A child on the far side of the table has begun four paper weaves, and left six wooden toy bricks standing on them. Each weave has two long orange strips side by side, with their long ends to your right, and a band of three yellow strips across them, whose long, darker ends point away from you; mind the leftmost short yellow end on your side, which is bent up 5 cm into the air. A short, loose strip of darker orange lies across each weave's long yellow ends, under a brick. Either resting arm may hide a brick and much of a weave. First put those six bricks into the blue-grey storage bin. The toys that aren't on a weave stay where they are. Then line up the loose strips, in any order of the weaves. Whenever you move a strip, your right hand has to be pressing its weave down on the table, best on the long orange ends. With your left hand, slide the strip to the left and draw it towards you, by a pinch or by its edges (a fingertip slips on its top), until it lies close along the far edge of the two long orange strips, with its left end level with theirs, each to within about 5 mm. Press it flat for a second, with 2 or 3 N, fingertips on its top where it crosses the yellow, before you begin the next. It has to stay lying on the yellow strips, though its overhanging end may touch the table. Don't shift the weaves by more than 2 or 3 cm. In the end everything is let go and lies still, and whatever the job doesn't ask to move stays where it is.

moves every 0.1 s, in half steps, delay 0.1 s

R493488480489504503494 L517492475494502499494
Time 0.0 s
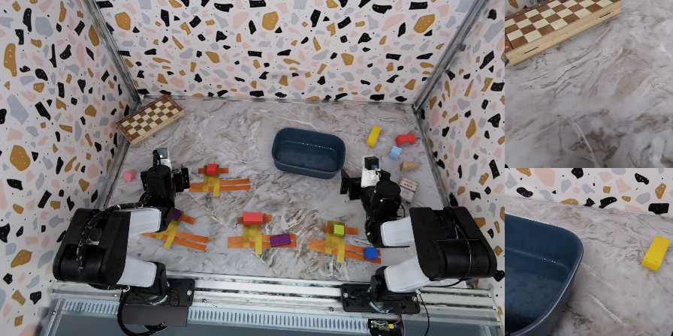C558 R578700371496526596600492506091 L423703376480543588598510517091

R487476460476508505494 L533486452488504497494
R487470455476512505500 L535482444486504496500
R485486447466514506494 L534488434480500495494
R490518438452518507495 L531506423472498497494
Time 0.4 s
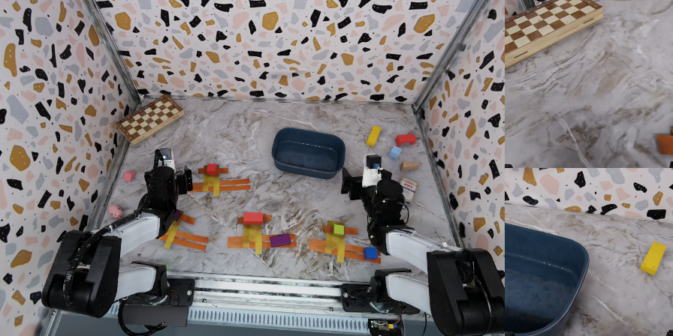C558 R574691366497529596600494505083 L430698370486544589599509512083

R494526439450518506500 L528508428472498497500
R497518433453522505494 L525496429473496498494
R496520428453524505494 L524490428473494498494
R497518431458522505500 L521490433475494499500
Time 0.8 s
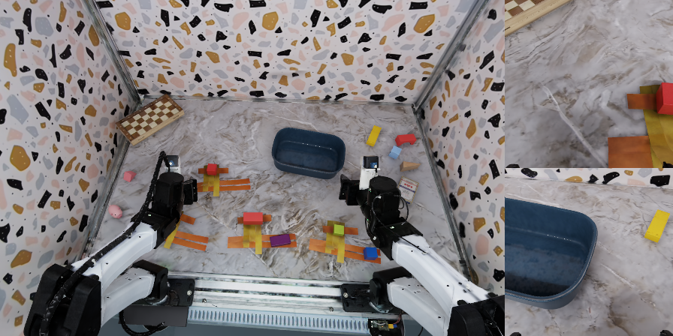C558 R570692357500548588600498501075 L438697359491555583600508506075

R500512428460522504494 L521488429476494497494
R502512425459524503494 L519490425475492499494
R499506430464522502500 L517490431477492500500
R499502427466524503494 L516484430478492498494
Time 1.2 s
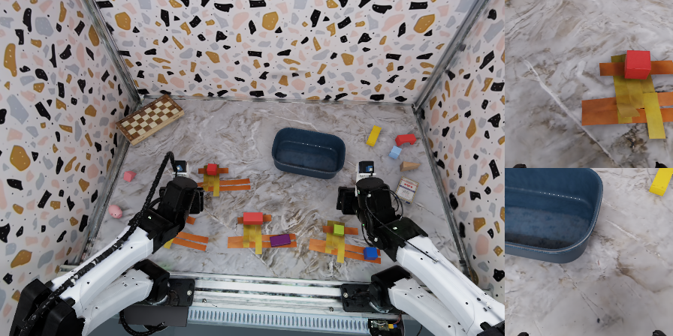C558 R566693347503563577600500496069 L446694350496563577600506501070

R501502424465526505494 L516482426477492500494
R503500432468524502500 L510482432481490501500
R504498430468526502494 L513478431481492501494
R502500425465526500494 L509480429480490502494
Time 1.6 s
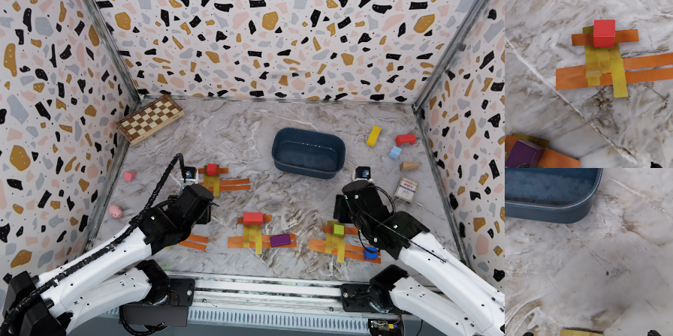C558 R563693338505575566599502490061 L453692339500571570600503497062

R501498431469524501500 L507482437482490503500
R502496429468526502495 L510480436483490502495
R505498429469526501495 L504482438484488504495
R503494432471522502500 L504480442486488504500
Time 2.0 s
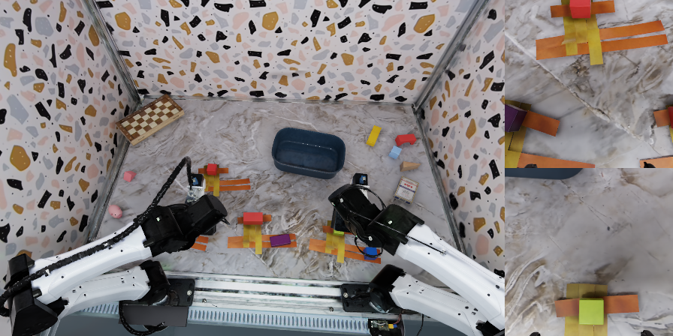C558 R560694328508585552598501482054 L460689329504578563600501494055

R506494450478518501500 L495484462491488504500
R508496456481516501500 L488484470494488503500
R505496459482514499500 L489484475494490503500
R500492461484510500500 L497482473494494503500
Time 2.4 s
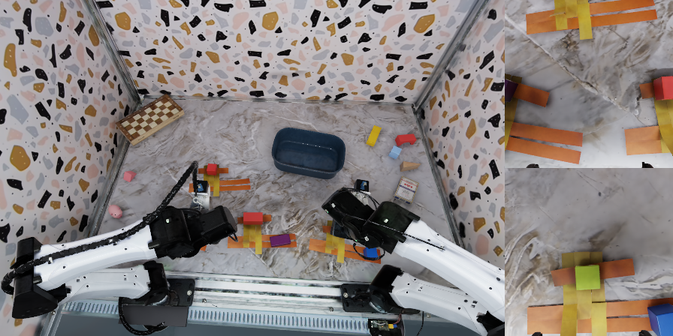C558 R559694322511589543597500476054 L462687323503581558600500495055

R499492467486510501500 L498486476495494504500
R501492470487510502500 L494488478495494504500
R504492474488508500500 L492490482495494504500
R503490476489506498500 L493488484495494504500
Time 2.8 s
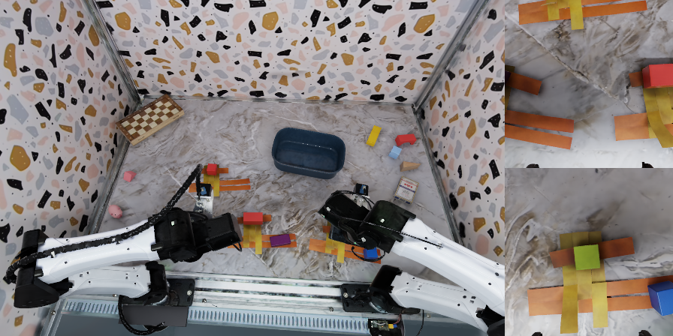C558 R558694318511592538596500473054 L465686320504582556600499495055

R503490476489506498500 L494488483495496504500
R501490475491506499500 L496490484495498504500
R505492480492504498500 L491492488495498504500
R506492485494504499500 L488492493497496505500
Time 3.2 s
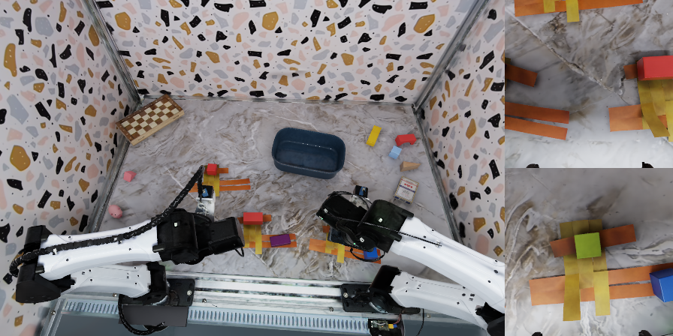C558 R557694316510593534596500471054 L466685318504584555600498495055

R508490491 L486492496499496506500
R507490492 L488492497
R508488495 L488492497
R508490495 L488492497
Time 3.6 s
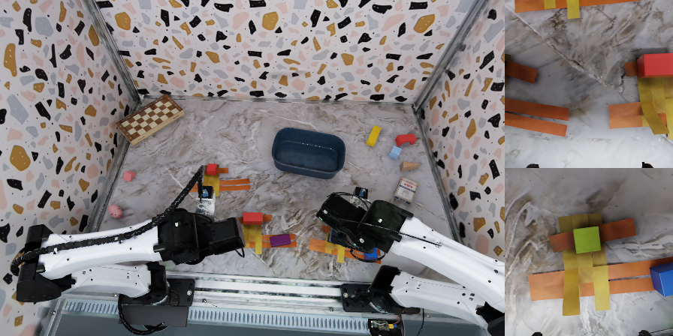C558 R557694315510594533596500471054 L466685317503584554600499496055

R506492497 L489494498
R506496497 L490496501
R504498498 L495498501
hold
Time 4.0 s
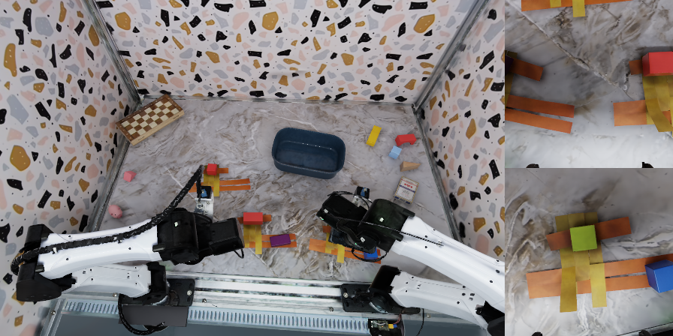C558 R558693315511594532595499470054 L465685317501585553600500497055

hold
hold
hold
R502526513502494501500
R505554526503490499500
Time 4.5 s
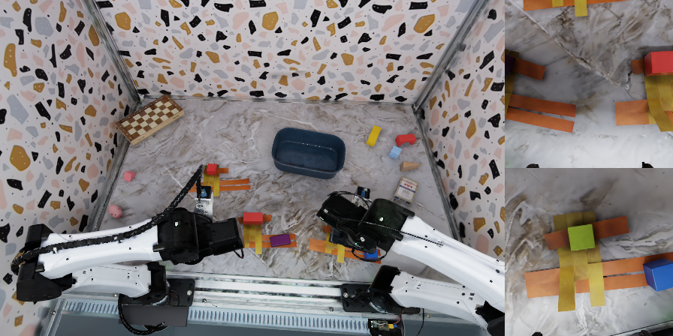C558 R558693314511594532595499470054 L465685317501585553600501497055

R505558524501490498500
R502568529500486500500
R495570536502482504500
R496564530501484503500
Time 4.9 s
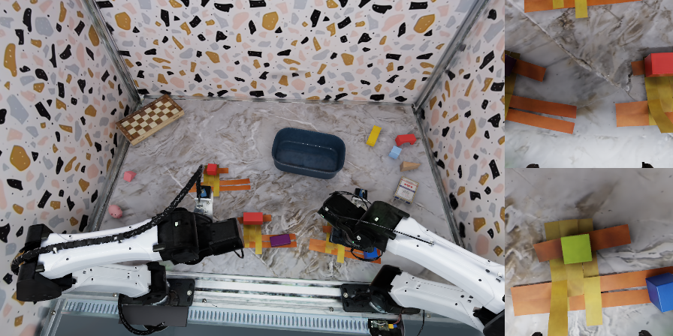C558 R561704318512594531596497472054 L465684317501584554600501497055

R495562532502482504500
R490556536504482505500
R494560534502484504500
R492544525502486504500
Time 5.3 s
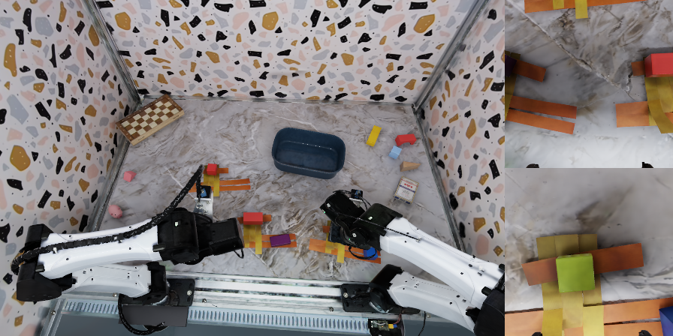C558 R562712322511594531597496476054 L465684317501584554600501497055

R490536524504488505500
R492532521504492505500
R497536517502494501500
R499534513502494501500
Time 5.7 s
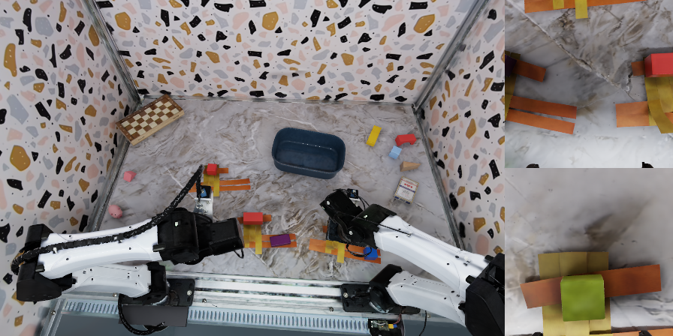C558 R561716325509594532598498478054 L465684317501584554600501497055

R499530513502494501500
R500528512
R499528509
R500528507
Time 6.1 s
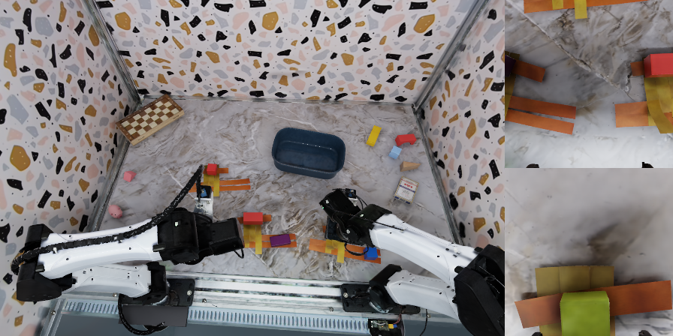C558 R561719327509594533598498479054 L465684317501584554600501497055

R501524505
R502520501
R503514499
R502514497
